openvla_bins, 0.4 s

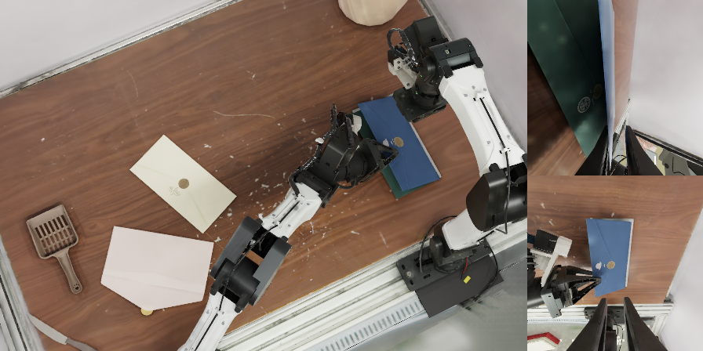R 305 -127 1326, 0 28 96, 90 -42 13, 23. L 272 -43 1415, 84 -19 51, 40 -43 -81, 23. Camera 1398, 0 -29 -96

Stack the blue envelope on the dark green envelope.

128 129 128 128 128 128 67 112 142 137 128 127 128 68
